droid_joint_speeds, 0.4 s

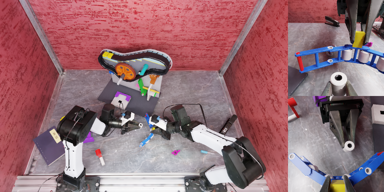R joints 29 82 38 -6 -38 -36, 246 -57 104, 16 77 -61, 98 -20 0, 18. L joints -21 117 39 48 67 24, 288 25 66, -4 -98 -19, -100 3 5, 21. Camera -132 21 962, 57 -3 -82, -1 -100 3

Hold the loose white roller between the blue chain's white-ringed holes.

[0.00, 0.01, 0.01, 0.00, -0.01, 0.00, 1.00, -0.07, 0.04, 0.03, 0.08, -0.07, -0.08, 1.00]
